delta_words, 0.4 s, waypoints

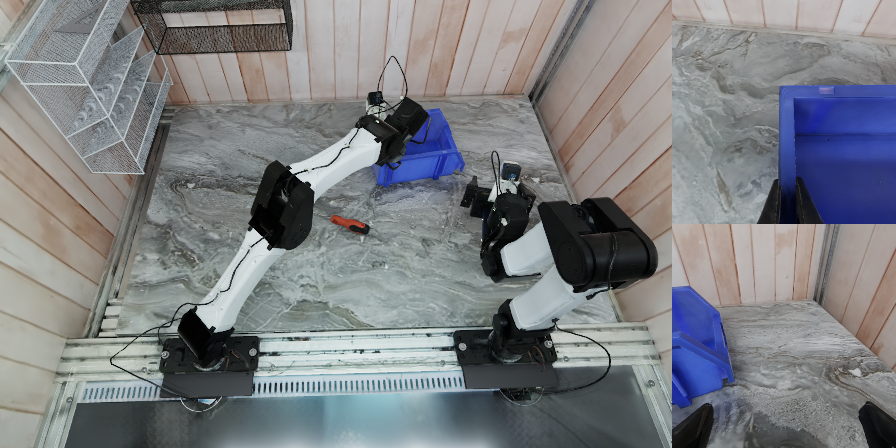R 363 737 540, 26 20 94, 96 -5 -26, 96. L 80 736 675, -12 68 72, 99 0 17, 11. Camera 842, -1 86 51, 100 2 0

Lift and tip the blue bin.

R left 13 up 23 near 3 tipnear 1 ccw 10 tipleft 6 close 6 L left 15 up 45 near 14 tipaway 4 cw 2 close 11
